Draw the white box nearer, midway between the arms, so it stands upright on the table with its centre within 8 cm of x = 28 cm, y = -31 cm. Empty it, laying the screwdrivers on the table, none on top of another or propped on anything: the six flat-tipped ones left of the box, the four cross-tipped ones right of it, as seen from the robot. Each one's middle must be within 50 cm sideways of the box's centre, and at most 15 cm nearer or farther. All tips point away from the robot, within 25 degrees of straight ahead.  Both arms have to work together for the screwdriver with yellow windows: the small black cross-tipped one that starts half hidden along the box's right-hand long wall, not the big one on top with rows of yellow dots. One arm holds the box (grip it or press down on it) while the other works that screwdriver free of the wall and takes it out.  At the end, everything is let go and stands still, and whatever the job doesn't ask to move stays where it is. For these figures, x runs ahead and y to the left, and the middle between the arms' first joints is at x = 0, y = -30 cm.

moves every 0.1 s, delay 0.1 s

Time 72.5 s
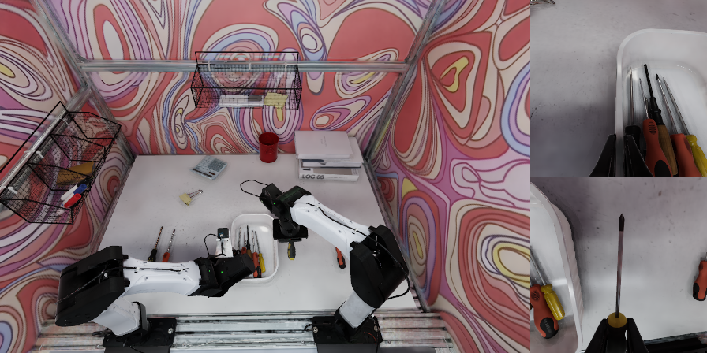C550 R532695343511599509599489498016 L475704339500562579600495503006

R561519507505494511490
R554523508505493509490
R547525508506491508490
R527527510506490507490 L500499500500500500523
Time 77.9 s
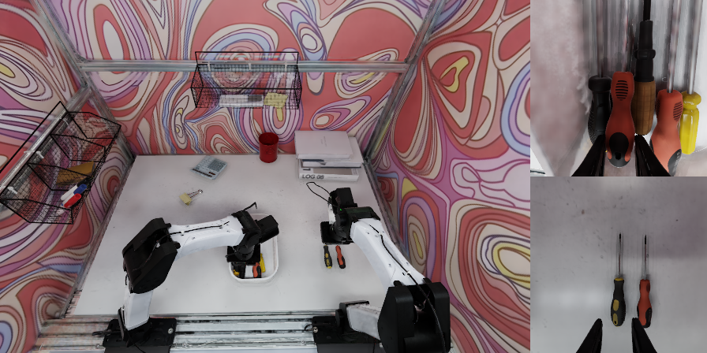C550 R559695346500597526600500502025 L485711331487599505599513503024

L500499500500500500477
L500495501
L501491501
L503473505501500500490
L506456508502501499490
L504438513506501497490
L497431512507501497490
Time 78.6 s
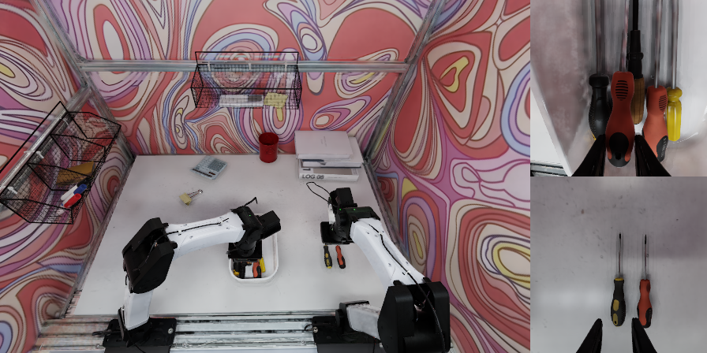C550 R559696346500597526600500502025 L487705332489599506599511503024

R493499499 L472444507509501498490
R485498498 L453455504510501497490
R467497494500499500500 L431476500511502497490
R454495491 L423493501512502496490
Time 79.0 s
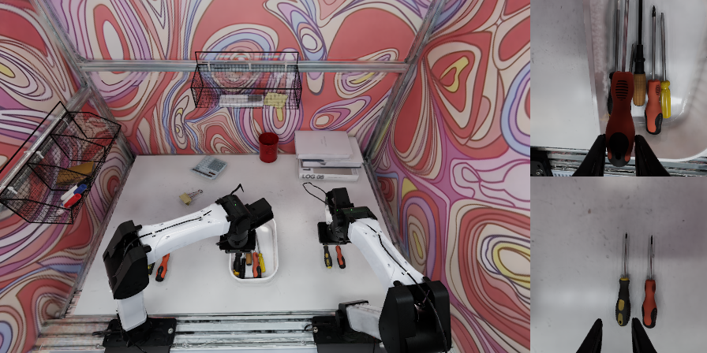C550 R554695346499596526600500504025 L476691333491599512600508503024

R439494487 L425506503512503495490
R432495485499504500500 L431510507513504494490
R429495484499506499500 L437513510513505493490
R430496484499508499500 L438516510513506494490
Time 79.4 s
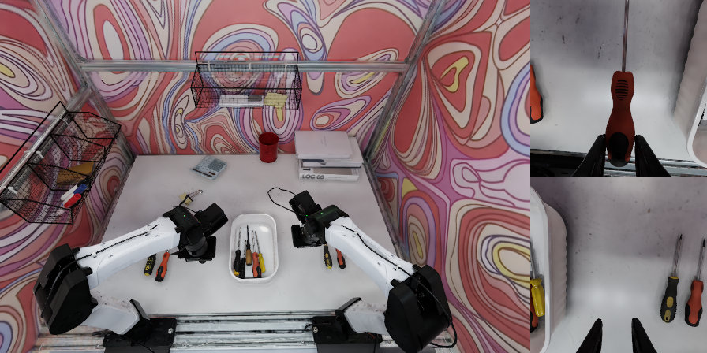C550 R528693341496596526599501513025 L448698329493598516600506506024

R430496485499509498486 L446520510512506495490
R431497486499509498486 L456523510511507495490
R439498488500508498492 L477526512510508496490
R448499489500508498500 L492527514509508496490
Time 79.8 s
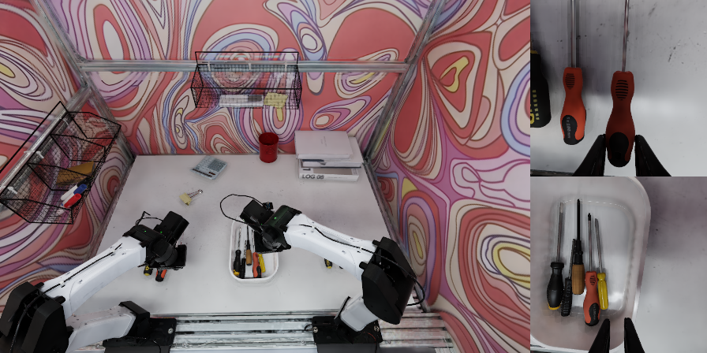C550 R500691336494596526599503513012 L427708327493598518600505508024

R467500492500507497500 L504521517509508496490
R480501495500506496500 L508516518509506496490
R497502497500505496500 L508508518509503496490
R505503499499504495500 L507503516508502496490
